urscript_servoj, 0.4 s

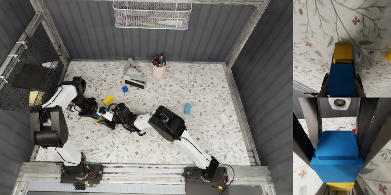R joints 57 142 85 37 -23 -10, 282 258 19, 13 93 -33, 99 -14 1, 31. L joints 4 96 68 -65 19 -78, 282 270 80, -5 -34 -94, 99 -13 -1, 31. Camera -155 -9 940, 54 1 -84, 2 -100 1
servoj([0.9887, 2.4844, 1.4849, 0.6387, -0.3989, -0.1765]) # right
rq_move(169) # right
servoj([0.0637, 1.6806, 1.1832, -1.1326, 0.3344, -1.3655]) # left
rq_move(168) # left

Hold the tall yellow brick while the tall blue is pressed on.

servoj([0.9887, 2.4845, 1.4860, 0.6365, -0.3989, -0.1765]) # right
rq_move(228) # right
servoj([0.0645, 1.6942, 1.1882, -1.1244, 0.3348, -1.3631]) # left
rq_move(227) # left
